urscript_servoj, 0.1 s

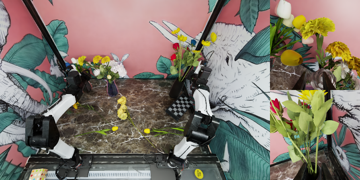R joints -22 98 86 -5 -13 12, 511 -471 326, 94 -15 -29, -23 -94 -26, 25. L joints -3 92 69 14 -4 -43, 514 281 309, 99 0 -17, 11 -74 67, 28. Camera -118 -53 882, 63 -2 -77, 0 -100 2
servoj([-0.3816, 1.7049, 1.4928, -0.0939, -0.2299, 0.2042]) # right
rq_move(187) # right
servoj([-0.0457, 1.6016, 1.1961, 0.2402, -0.0697, -0.7504]) # left
rq_move(178) # left

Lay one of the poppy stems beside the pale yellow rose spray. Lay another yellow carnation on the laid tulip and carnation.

servoj([-0.3606, 1.7652, 1.5640, -0.1166, -0.1557, 0.2201]) # right
rq_move(191) # right
servoj([-0.0527, 1.6323, 1.2736, 0.1648, -0.0927, -0.8490]) # left
rq_move(177) # left
